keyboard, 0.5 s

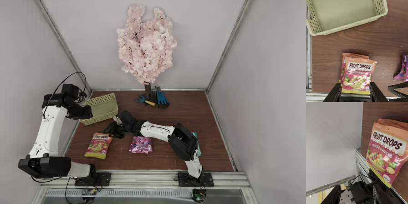R -288 689 336, -90 42 -8, 42 91 3, 50. L -398 604 408, -2 95 32, 100 0 8, 41. Camera 871, -1 76 65, 100 2 0

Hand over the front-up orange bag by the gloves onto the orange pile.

R> d2 r10 w1
